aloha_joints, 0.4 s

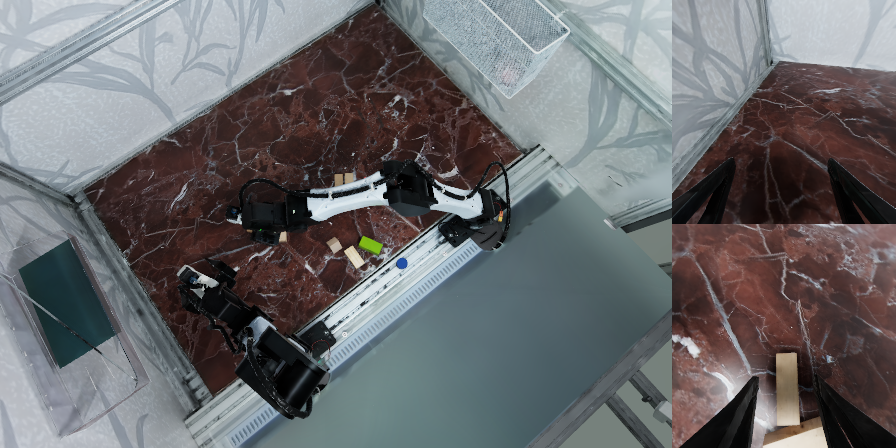R joints 59 141 116 -32 9 13, 338 198 34, 42 39 -82, 68 -73 0, 53. L joints 17 77 7 47 0 0, 312 395 70, 88 26 -39, 28 -96 0, 92. Camera -10 188 1064, 21 -16 -96, -60 -80 0
[0.297, 1.342, 0.123, 0.825, -0.005, 0.005, 1.00, 1.026, 2.457, 2.027, -0.551, 0.152, 0.227, 0.58]

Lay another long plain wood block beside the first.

[0.297, 1.342, 0.123, 0.825, -0.005, 0.005, 1.00, 1.026, 2.471, 2.013, -0.554, 0.150, 0.229, 0.57]
